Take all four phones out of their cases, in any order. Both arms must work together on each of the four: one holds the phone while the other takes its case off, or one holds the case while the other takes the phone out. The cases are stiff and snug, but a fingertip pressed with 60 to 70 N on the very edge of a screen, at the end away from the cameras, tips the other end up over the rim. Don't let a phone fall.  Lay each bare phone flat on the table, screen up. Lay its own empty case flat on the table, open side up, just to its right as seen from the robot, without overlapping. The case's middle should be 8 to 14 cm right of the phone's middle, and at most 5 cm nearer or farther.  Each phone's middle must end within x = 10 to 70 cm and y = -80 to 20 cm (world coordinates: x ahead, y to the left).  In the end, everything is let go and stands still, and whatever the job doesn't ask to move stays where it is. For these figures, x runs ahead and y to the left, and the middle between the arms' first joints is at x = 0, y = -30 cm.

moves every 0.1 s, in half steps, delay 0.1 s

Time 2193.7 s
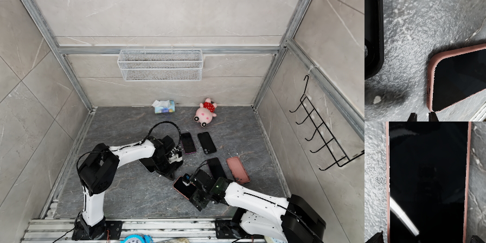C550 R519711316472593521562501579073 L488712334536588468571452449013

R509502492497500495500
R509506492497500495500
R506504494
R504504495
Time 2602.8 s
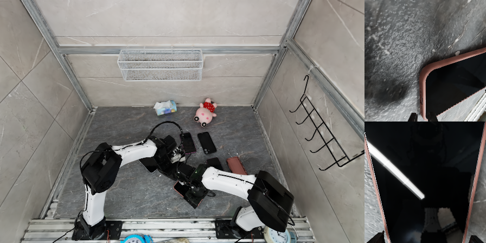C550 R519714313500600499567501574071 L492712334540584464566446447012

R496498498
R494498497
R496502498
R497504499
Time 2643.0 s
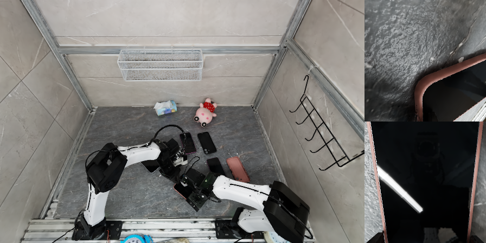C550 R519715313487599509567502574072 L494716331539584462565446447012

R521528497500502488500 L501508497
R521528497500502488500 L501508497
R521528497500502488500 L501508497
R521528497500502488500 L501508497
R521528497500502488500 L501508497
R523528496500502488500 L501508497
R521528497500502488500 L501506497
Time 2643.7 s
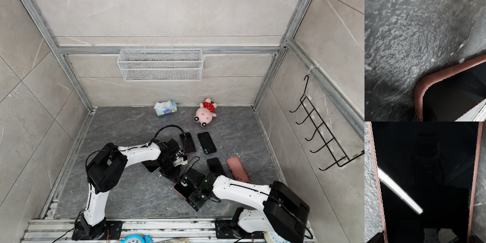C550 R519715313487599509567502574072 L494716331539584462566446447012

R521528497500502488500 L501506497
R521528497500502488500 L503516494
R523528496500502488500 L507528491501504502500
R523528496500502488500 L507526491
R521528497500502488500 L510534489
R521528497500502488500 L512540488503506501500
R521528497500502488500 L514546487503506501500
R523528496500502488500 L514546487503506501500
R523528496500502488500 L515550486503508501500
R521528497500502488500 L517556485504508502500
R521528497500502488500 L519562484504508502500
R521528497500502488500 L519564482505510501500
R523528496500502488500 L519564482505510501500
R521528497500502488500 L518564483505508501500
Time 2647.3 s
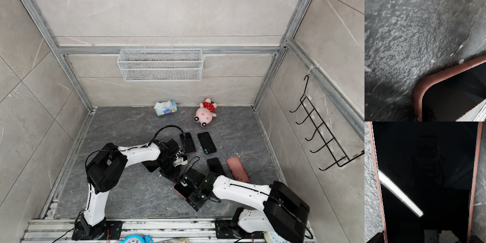C550 R519715313487599510567502574072 L494716331540583462565445448011

R523528496500502488500 L519576484507510505490
R523528496500502488500 L519574484507510505491
R521528497500502488500 L519576484507510505491
R523528496500502488500 L519576484507510505491
R523528496500502488500 L519574484507510505491
R523528496500502488500 L519574484507510505491
R523528496500502488500 L519576484507510505491
R523528496500502488500 L519574484507510505491
R523528496500502488500 L519574484507510505491
R523528496500502488500 L511578487509510507491
R521528497500502488500 L506582490509508511491
R523528496500502488500 L502584492510508513491
R523528496500502488500 L497586495511508515491
R523528496500502488500 L492590498512508516491
R523528496500502488500 L487592498511506519491
R523528496500502488500 L486592499512506521491
R521528497500502488500 L486592499512506521491
R523528496500502488500 L486592499512506521491
R523528496500502488500 L486592499512506521491
R521528497500502488500 L486592499512506521491
R523528496500502488500 L486592499512506521491
R521528497500502488500 L486592499512506521491
R521528497500502488500 L486592499512506521491
R523528496500502488500 L486592499512506521491
R523528496500502488500 L486592499512506521491
R523528496500502488500 L486592499512506521491
R523528496500502488500 L486592499512506521491
R523528496500502488500 L486592499512506521491
R523528496500502488500 L486592499512506521491
R523528496500502488500 L486592499512506521491
R521528497500502488500 L486592499512506521492
R523528496500502488500 L486592499512506521492
R523528496500502488500 L486592499512506521492
R523528496500502488500 L486592499512506521492
R523528496500502488500 L486592499512506521492
R523528496500502488500 L486592499512506521492
R523528496500502488500 L486592499512506521492
R521528497500502488500 L486592499512506521492
R523528496500502488500 L486592499512506521492
R523528496500502488500 L486592499512506521492
R523528496500502488500 L486592499512506521492
R523528496500502488500 L486592499512506521492
R523528496500502488500 L486592499512506521492
R523528496500502488500 L486592499512506521492
R523528496500502488500 L486592499512506521492
R523530496500502488500 L486592499512506521492
R523528496500502488500 L486592499512506521492
R523528496500502488500 L486592499512506521492
R521528497500502488500 L486592499512506521492
R523528496500502488500 L487592498512506521492
R524528498500502488500 L486592499512506521492
R523528496500502488500 L486592499512506521492
R523528496500502488500 L486592499512506521492
R523528496500502488500 L486592499512506521492
R523528496500502488500 L486592499512506521492
R523528496500502488500 L486592499512506521492
R523528496498502489500 L486592499512506521492
R523528496500502488500 L487592498512506521492
R523528496500502488500 L486592499512506521492
R523528496498502489500 L486592499512506521492
R523528496498502489500 L486592499512506521492
R521528497500502488500 L487592498512506521492
R522528494500500488500 L487592498512506521492
R523528496500502488500 L486592499512506521492
R523528496498502489500 L486592499512506521492
R523528496498502489500 L487592498512506521492
R523528496500502488500 L487592498512506521492
R521528497500502488500 L486594499512506521492
R523528496500502488500 L486592499512506521492
R516540491496500493500 L494594494512508516492
R508556486494500497500 L503598489511510515492
R515574482491500493500 L502604487511510515492
R516584479490500494500 L502608487512510516492
R521590476489500493500 L504610486514512515492
R524594474489500490500 L505612485514512515493
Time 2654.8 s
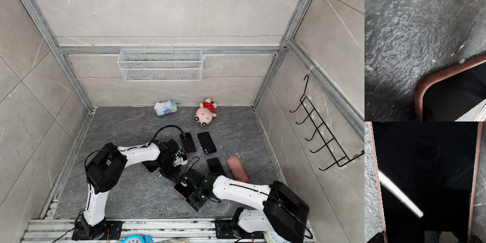C550 R519715313487599510567502574071 L494716332541584463565445448009

R526596473488500491500 L507616484514512515493
R528596472488500491500 L507620484514512515493
R528596472488500491488 L509622483514512515493
R527594470488498491488 L510622482515512514493
R527594470488498491490 L512622484515512514493
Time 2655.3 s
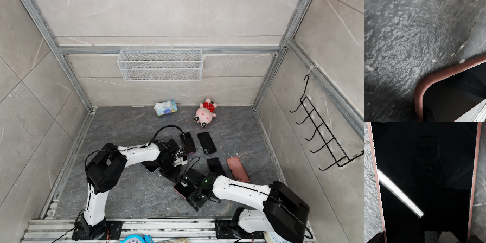C550 R520715313488599511568500574062 L494716332541583463565445448008

R529608462484498488500 L512624484515512514493
R523600468486498492500 L512626484515512514493
R529612462482498490500 L513626483515512514493
R521600472486498492500 L512620484515512514493
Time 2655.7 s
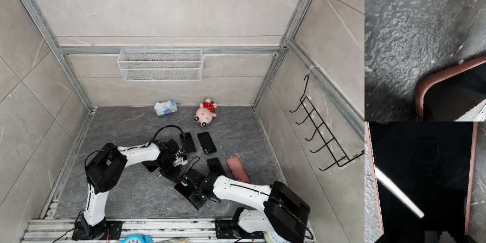C550 R520715313488599511568501574060 L495716332541583463565445448008

R520610470485498490500 L513616486514510515493
R505590481491498496505 L512602488513510514493
R502594483491498496505 L509590492513508514494
R491570493494498501500 L497590490511508519500
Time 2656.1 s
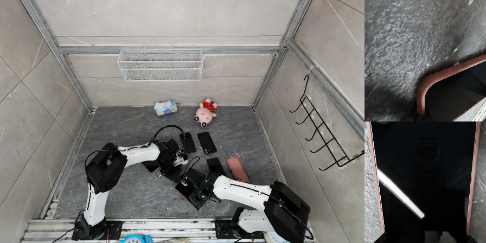C550 R520715313488599510568500574064 L496716332543582462564443448001

R488564495494498501500 L496574493510506517500
R483556498 L492580491509506520500
R480544502500500507500 L495582491509506520500
R482540501500500507500 L496582489508506518500
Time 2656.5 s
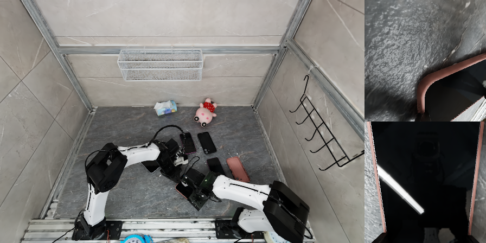C550 R520715313489599510567500574064 L496716332544582462563442449001

R482538501500500507500 L496584489510506517500
R500500500500500500500 L500500500500500500500
hold
R503502498 L500502500
R506506494 L497502499
R506504494 L497500499
R506502494 L496498500
R506500494 L496498500
R506500494 L494496501
R506500494 L494494501
R506500494 L494492501
R506500494 L492490502
R506500494 L492490502
R505500493 L492490502
R505500493 L492490502
R506500494 L492490502
R506500494 L492490502
R506500494 L492488502
R506500494 L492490502
R506500494 L492490502
R506500494 L492490502
R505500493 L492488502
R505500493 L492490502501500502514
R506500494 L492490502501500502512
R506500494 L492490502501500502508
R506500494 L492488502
R505500493 L492490502
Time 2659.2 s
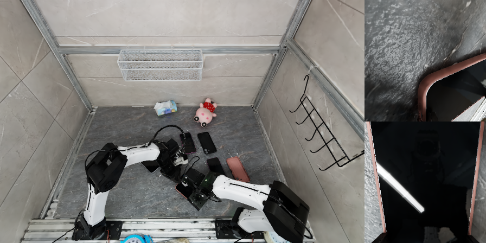C550 R520715313489599510567500574064 L496716331543582462564442449013

R504500495 L495490503
R502500496 L499490505
R502500496 L501490506
L501490506
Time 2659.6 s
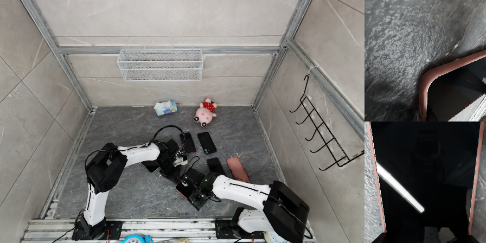C550 R520715313489599510567500574064 L495716331542582461564443449013

L503490505
L503490505
L503490505
L502492503
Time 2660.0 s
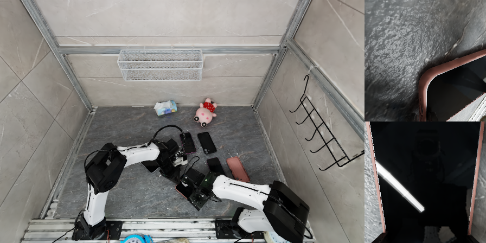C550 R521715313490599509567500574064 L495715331542582462564443449013

L502496503
hold
hold
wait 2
L499482505
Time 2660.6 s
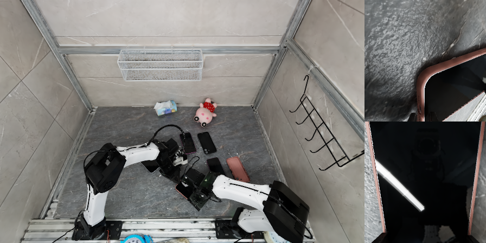C550 R521715312490599509567500574064 L495715331543582462564443448013

L492468507
L492470507
L491480505
L494494501
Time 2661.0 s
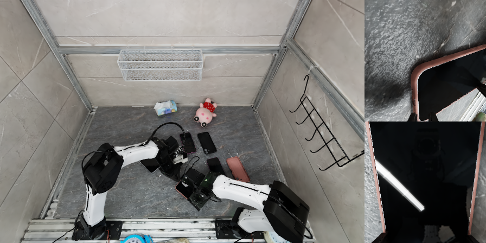C550 R521715312490599509567500574064 L495710333543582463563443447013

L495502499
L496504500
L496504500
L497504502
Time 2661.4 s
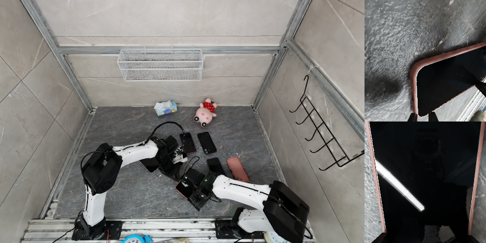C550 R521715312490599509567500574064 L494710332543582462563443448013

hold
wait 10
R500492500
R500484500
R498476501500500500520
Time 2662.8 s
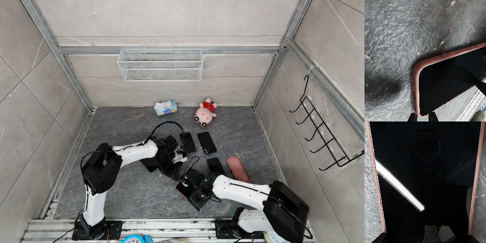C550 R522715312491599508567500574064 L494710333543582463563443448013

R496470505501500502520
R495474503496498498511
R497480502491494493500
R497486499488492488500
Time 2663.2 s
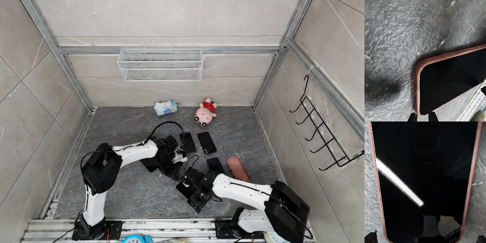C550 R523713311494600505567500574084 L494710333543582463563443448012

R502492496485490486500
R503496498489492490487
R501496502495494496487
R498496504500496500492
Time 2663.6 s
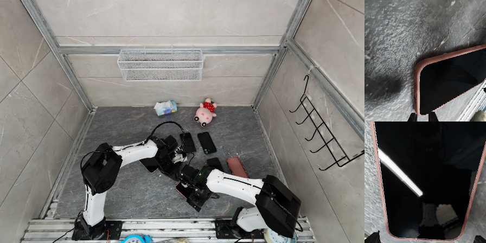C550 R523713310501600499565500576075 L494710333543582463563443448012

R494496506
R492496507
R492494507
R492496507
R492496507
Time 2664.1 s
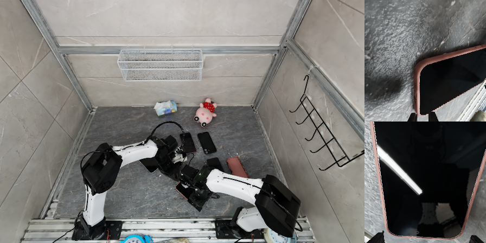C550 R523713310502600498564500577072 L494710333543582463563443448012

R494496506
R494496506
R496498505
hold
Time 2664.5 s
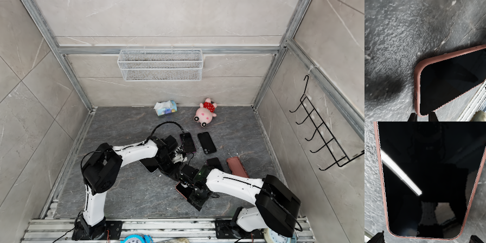C550 R523712311501600499563500577072 L494710333543582462564443448012

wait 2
R497506499
R497510495
R497512495
R500514496
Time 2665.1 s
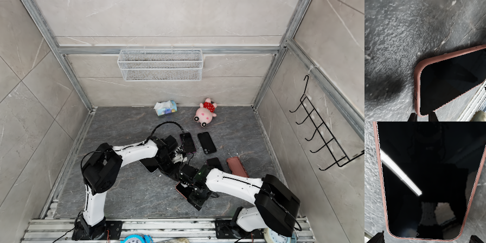C550 R522712311501600499563500577072 L494710333543582462564443448012

R504516495
R506516494
R509514492
R509512492
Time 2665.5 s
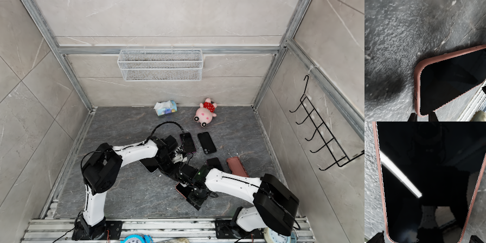C550 R522713312500600499563500577072 L494710333543582462564443448012

R508512490
R508510490
R510510489
R509508492
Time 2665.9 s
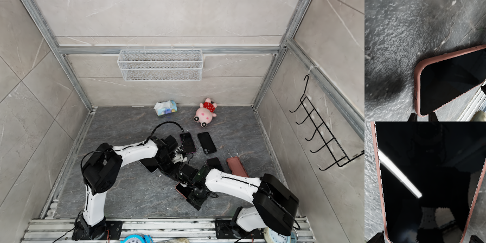C550 R522714311501600499563500577072 L494710333543582462564443448012

R504504495
hold
hold
hold
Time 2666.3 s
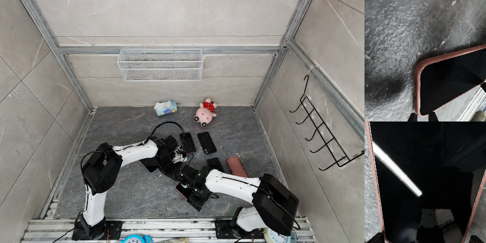C550 R523714311501600498564500577072 L494710333543582462564443448012

hold
R498500497
R499500498
hold
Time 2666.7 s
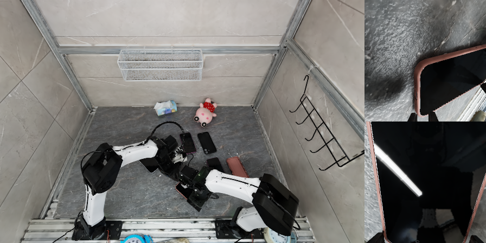C550 R522714310501600498564500577071 L494710333543582462564443448012

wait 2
R502502499
R502504499
R500506500
R498504501
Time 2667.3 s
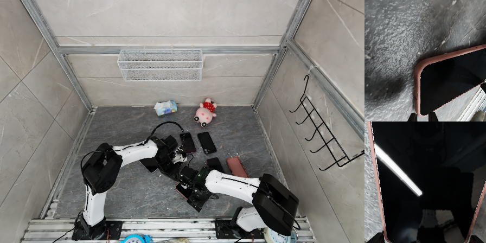C550 R523715310502600498564500577071 L494711333543582462564443448012

R498506501
R500510500499500498500
R502514499
R503518498
R503516498
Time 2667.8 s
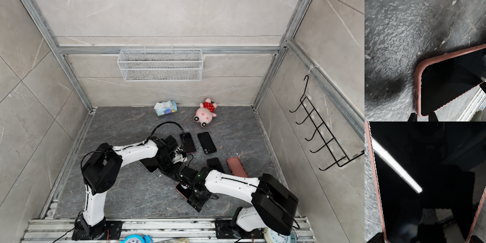C550 R523715310502600498564500577071 L494711332543582462564443448012

R503516498
R503516498
R503516498
R503516498
R503516498
R503516498
R503516498
R506520499498500497500
R510526497
R511526498
R514532496499500494500
R518536494498498492500
R518536494498498492500
R516534495498498492500
R512532497499500494500
R512530497499500494500
R513530499
R513530499
R512530497500498493500
R512530497500498493500
R514530496499498494500
R515532498499500494500
R515532498500500493500 L502504499499500503500
R515530498500500493500 L503508498
R513530499 L503512498499498505500
R513530499 L505514497499498505500
R513530499499500494500 L504508500
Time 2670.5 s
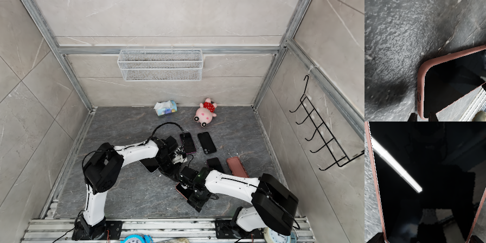C550 R523715310502600498564500577071 L494712332542582461565443449012

R515530498499500494500 L504504502
R515530498500500493500 L504500502
R514532496499498494500 L504498502
R515530498499500494500 L504498502
R513530499499500494500 L504498502
R512530497500498493500 L504498502
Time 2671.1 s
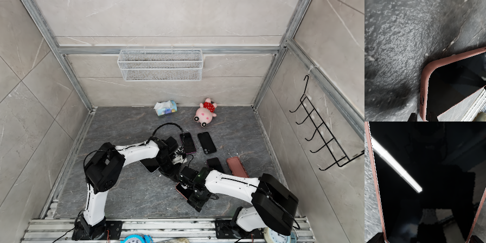C550 R523715310502600498564500577071 L494713332541582461565443450012

R514532496499498494500 L504498502
R515532498499500494500 L504498502
R515530498500500493500 L504498502
R512530497 L503496505
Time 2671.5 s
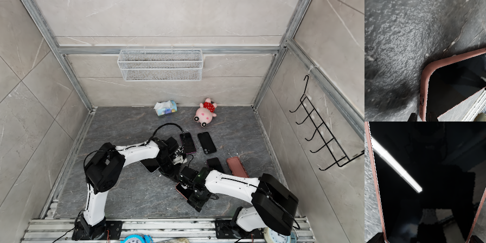C550 R523715310502600498564500577071 L494713332541583461566444450012

R513530499500498493500 L503496505
R513530499500500493500 L502496503
R515530498499500494500 L502496503
R515532498499500494500
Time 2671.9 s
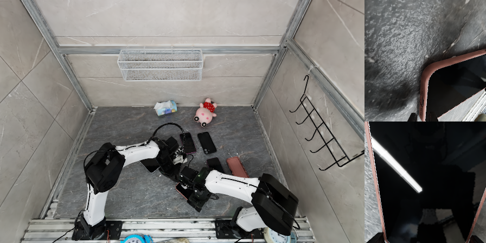C550 R523715310502600498564500577071 L494713332541583462566444450012

R515532498500500493500
R514530496500498493500
R513530499499500494500
R513530499 L501502497
R515530498500500493500 L501502497
R514532496499498494500 L502502496
R515530498499500494500 L504504495
R513530499500500493500 L504504495
R512530497500498493500 L502504496
R514532496499498494500 L501504497
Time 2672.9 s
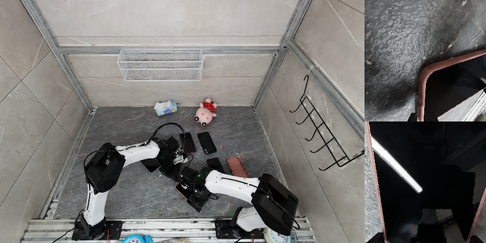C550 R523715310502600498564500577071 L495713332541583462566444449012

R515532498499500494500 L501504497
R515530498500500493500 L501504497
R513530499500498493500 L500504496
R513530499500500493500 L498504497
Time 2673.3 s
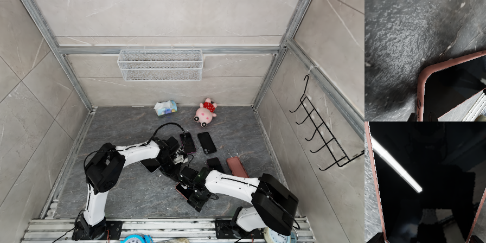C550 R523715310502600498564500577071 L495713332541583462566444449012

R515530498499500494500 L498504497
R515532498499500494500 L496504498
R515532498499500494500 L496504498
R512530497500498493500 L496504498
R512530497500498493500 L496504498
R513530499499500494500 L496504498
R515532498499500494500 L496502498
R515532498499500494500
R514532496499498494500
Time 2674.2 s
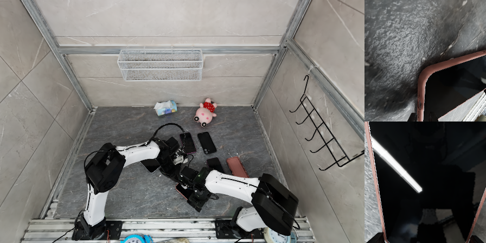C550 R523715310502600498564500577071 L495713332541583462566444450012

R512530497500498493500
R512530497500498493500 L502502499
R513530499500500493500 L502504499
R515532498499500494500 L503508498
R515532498499500494500 L505508497
R515530498499500494500 L505506497
R512530497500498493500 L505502497
R512530497500498493500 L504500500
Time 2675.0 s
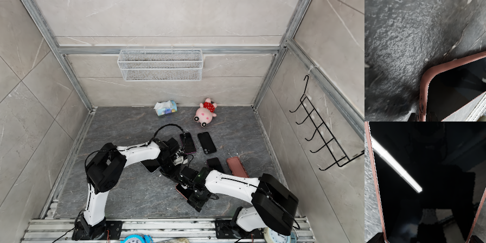C550 R523715310502600498564500577071 L495714332541583462566444450012

R515532498499500494500 L504500500
R515532498499500494500
R515530498499500494500
R512530497500498493500
R512530497500498493500
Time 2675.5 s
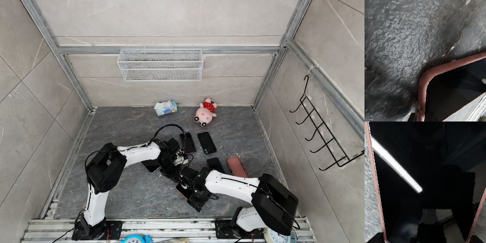C550 R523715310502600498564500577071 L496715331541583462566444450012

R515530498499500494500
R515530498499500494500
R515532498500500493500 L502502499
R514530496500498493500 L503504498
R515530498500500493500 L504506495
R513530499500500493500 L504508495
R513530499499500494500 L502506496
R515530498500500493500 L499504498
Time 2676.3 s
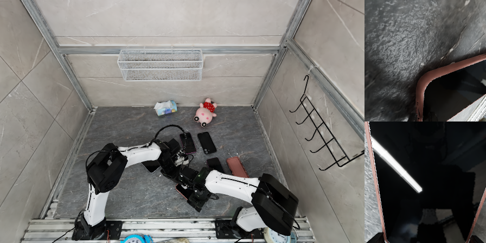C550 R523715310502600498564500577071 L496715331541583462566444449012

R515532498499500494500
R515532498499500494500
R513530499500500493500
R512530497500498493500
R513530499499498494500
R515532498499500494500
R515532498499500494500 L502502499
R514532496500500493500 L503504498
R512530497500498493500 L503506498
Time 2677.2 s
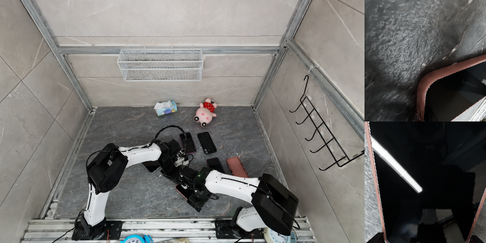C550 R523715310502600498564500577071 L496716331541583462566444450012

R513530499499500494500 L505506497
R513530499500500493500 L505506497
R515532498500500493500 L505506497
R514532496499498494500 L505506497
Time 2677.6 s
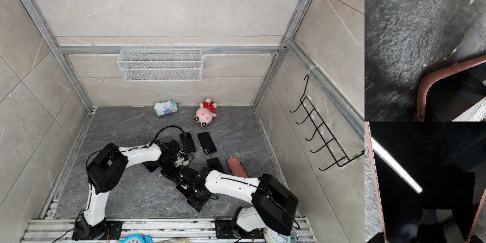C550 R523715310502600498564500577071 L496716331541583462566444450012

R515530498499500494500 L505506497
R513530499500500493500 L505506497
R513530499500498493500 L505506497
R515530498499498494500 L505506497
R515532498499500494500 L503504498
R515532498500500493500 L506516494503504501500
R514530496500498493500 L508528490
R513530499500498493500 L507528491
